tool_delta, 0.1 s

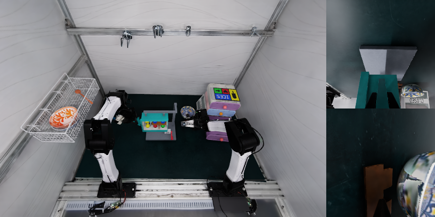R 223 841 572, -28 75 59, -7 -63 77, 0. L -167 721 487, 42 91 -1, -1 2 100, 10. Camera 865, 1 76 64, 100 -1 0

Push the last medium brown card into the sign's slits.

R498504506500500500501 L500500500500500500490
